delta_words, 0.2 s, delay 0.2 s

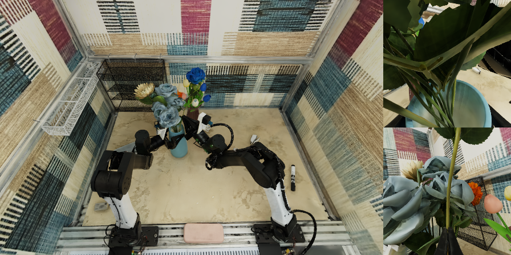R -34 605 538, -65 -45 61, 58 22 79, 3. L -71 695 536, 81 0 58, 58 -2 -81, 77. Camera 884, 0 78 62, 100 0 0

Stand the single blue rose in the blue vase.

R open 21 L right 0 tipaway 0 close 42
